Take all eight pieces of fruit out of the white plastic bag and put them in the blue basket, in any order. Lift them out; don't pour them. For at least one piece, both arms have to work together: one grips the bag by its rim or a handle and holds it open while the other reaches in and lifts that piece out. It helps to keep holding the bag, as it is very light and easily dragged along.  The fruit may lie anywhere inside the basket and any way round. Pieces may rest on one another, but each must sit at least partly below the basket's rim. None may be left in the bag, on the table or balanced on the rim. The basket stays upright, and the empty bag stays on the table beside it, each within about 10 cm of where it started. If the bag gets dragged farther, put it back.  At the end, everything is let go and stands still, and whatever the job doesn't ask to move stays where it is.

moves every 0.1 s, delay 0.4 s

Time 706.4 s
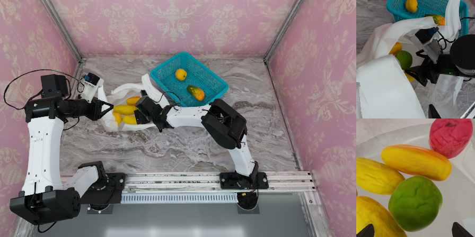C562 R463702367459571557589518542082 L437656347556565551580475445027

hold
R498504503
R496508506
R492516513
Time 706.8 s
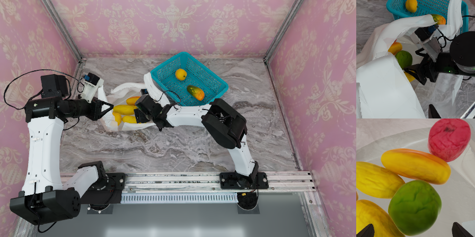C562 R463701368459570558589519541082 L437656347556565551580475445027

R489521517
R489521517
R489518515
R491510510
R492505507
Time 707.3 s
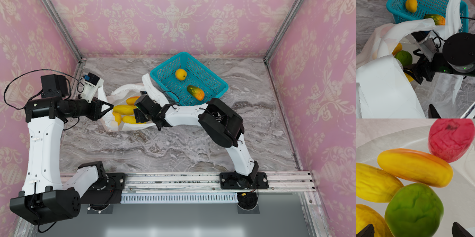C562 R461706371459571558590519540082 L437656347556565551580475445027

R495501503502498500495
R497500501502498500495
R498500500501499500490
R499501500501499499490
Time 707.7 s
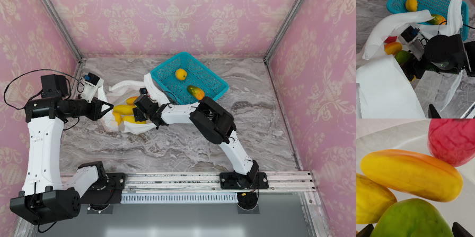C562 R459711375459571558590520539082 L437656347556565551580475445027

R500501499501499499490
R500501499501499499490
R500501499501499499490
R500502499500499499490
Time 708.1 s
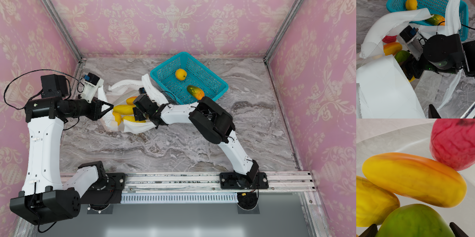C562 R458711376459570558590520540072 L437656347556565551580475445027

R500502499500499499490
R501502500500500499495
R501501499500500499495
R501501500500500500495
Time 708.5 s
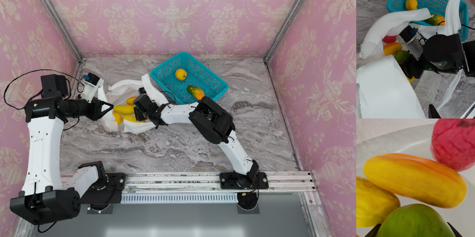C562 R458711376458570558589520540064 L437656347556565551580475445027

R501501500500500500505
hold
hold
R500485500501500502500
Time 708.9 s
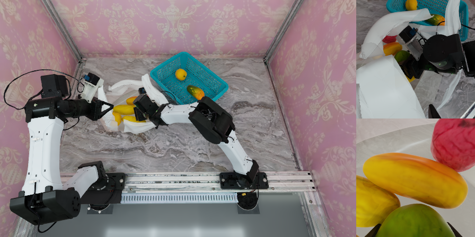C562 R458711376458570558589519541064 L437656347556565551580475445027

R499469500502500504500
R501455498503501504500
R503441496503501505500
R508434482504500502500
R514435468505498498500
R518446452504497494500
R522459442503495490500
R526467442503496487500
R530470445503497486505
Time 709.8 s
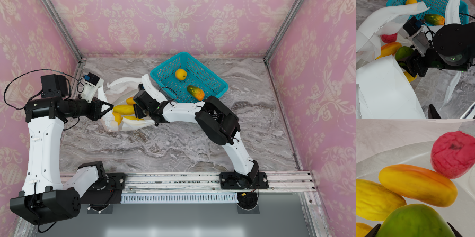C562 R459697373457567560589520542064 L437656347556565551580475445027

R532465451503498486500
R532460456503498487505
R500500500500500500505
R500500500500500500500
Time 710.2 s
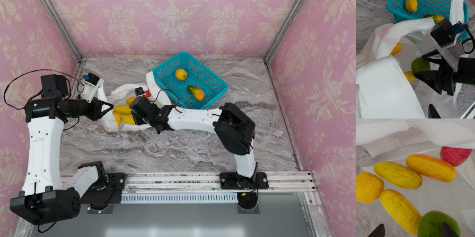C562 R462686355457569559586511549057 L437656347556565551580475445027

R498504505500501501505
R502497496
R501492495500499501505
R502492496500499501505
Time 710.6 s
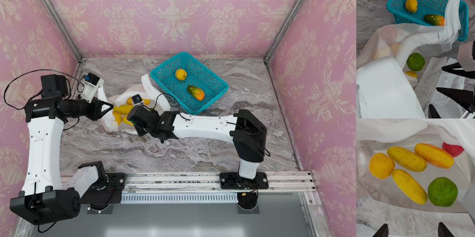C562 R464682347459570558585506552051 L437656347556565551580475445027

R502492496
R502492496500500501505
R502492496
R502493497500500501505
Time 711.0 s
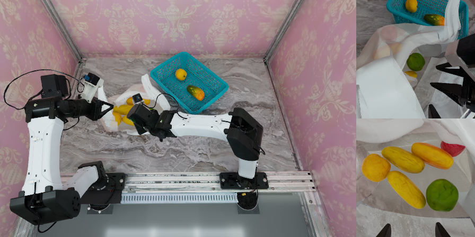C562 R464683348460571558585505552044 L437656347556565551580475445027

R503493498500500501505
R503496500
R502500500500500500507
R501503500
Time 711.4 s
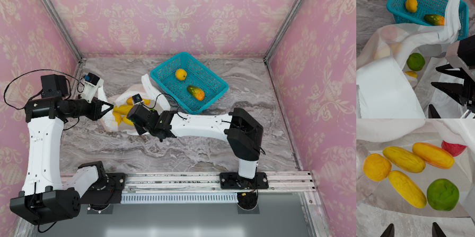C562 R464682347460571558585505552038 L437656347556565551580475445027

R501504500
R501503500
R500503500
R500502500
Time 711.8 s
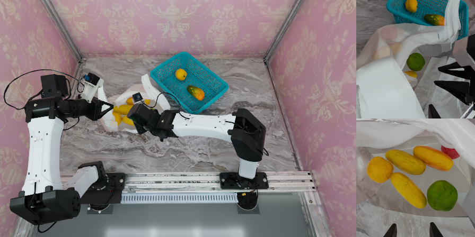C562 R464681347459570559585506552034 L437656347556565551580475445027

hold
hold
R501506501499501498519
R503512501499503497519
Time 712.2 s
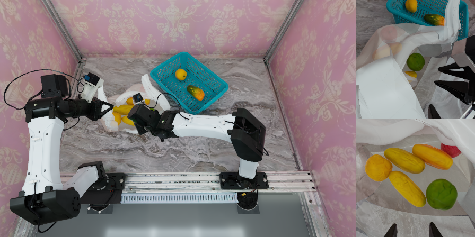C562 R465681347459570558585506552034 L437656347556565551580475445027

R508524505497506494538
R511536509496509491528
R513540516491518492516
R512536521486526494500
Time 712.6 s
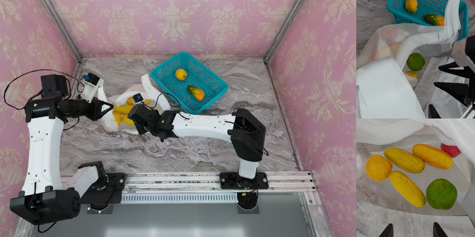C562 R465681347459570558585506552052 L437656347556565551580475445027

R510523528484532497500
R511514531484535499500
R514514526485532499500
R517519518485528497500
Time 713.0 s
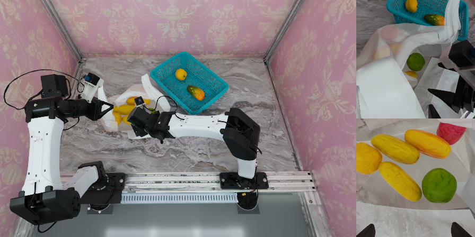C562 R467691348471578556590503543080 L437656347556565551580475445027

R516520509487521496500
R513518504489515496500
R510514500493509496500
R507511500495506496500
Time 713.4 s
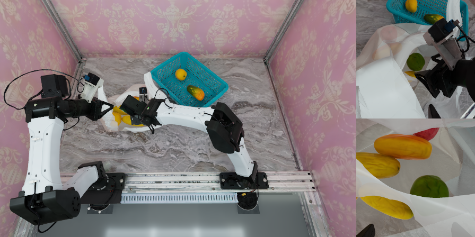C562 R467692359485584552599510512080 L437656347556565551580475445027

R505510500497504497500
R504510501497503497500
R504510501498502497500
R503510502498501497500
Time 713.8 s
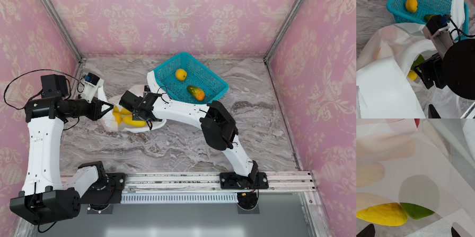C562 R469694360491588548600510500080 L437656347556565551580475445026

R502508502499501498500
R502505502
hold
hold
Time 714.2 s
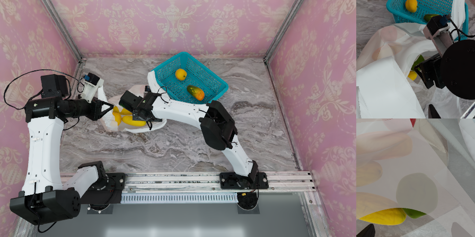C562 R469695360493588546600508499080 L437656347556565551580475445026

hold
R499485498503498503500
R498471496506495505500
R497471490510489505500
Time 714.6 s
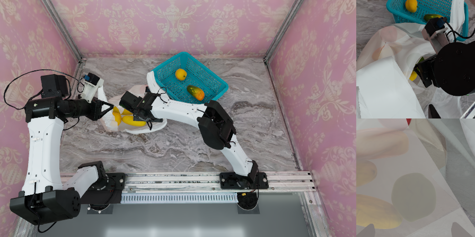C562 R470697360495589546600507498080 L437656347556565551580475445026

R497471486513484505500
R493476482516479504500
R489481482518476504500
R487485484519476503500
R487485486519476503500
R486486489518478503500
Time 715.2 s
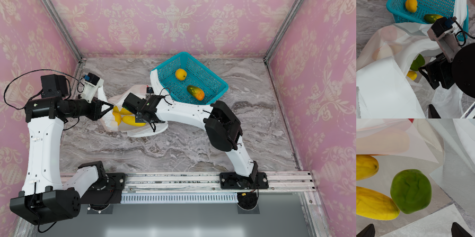C562 R472694356488586549599508509080 L437656347556565551580475445026

R487489491516481503500
R488488495513486503500
R490487497511489504500
R491484500509493505500
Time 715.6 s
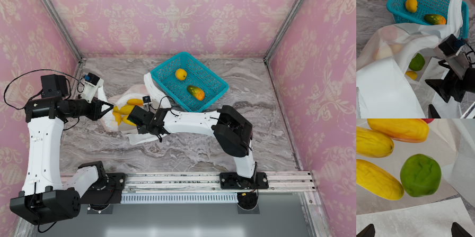C562 R471696349478581555594503533080 L437656347556565551580475445026

R493483500507496505500
R494481500506497505500
R495482500505498504500
R496483500505498504500
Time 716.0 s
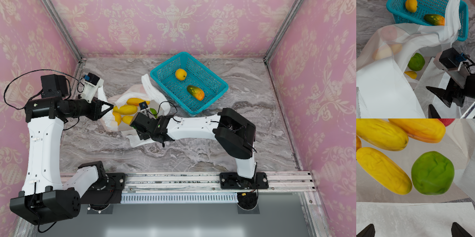C562 R470698347473578557590500544080 L437656347556565551580475445026

R496483500505499504500
R497485499504499504500
R498491500503499502500
R500498500
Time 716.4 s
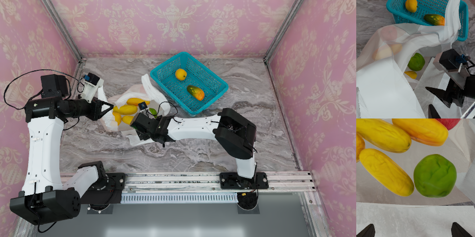C562 R469698347471576558589500546080 L437656347556565551580475445026

R501502500
R501503500
R500502500
R500502500
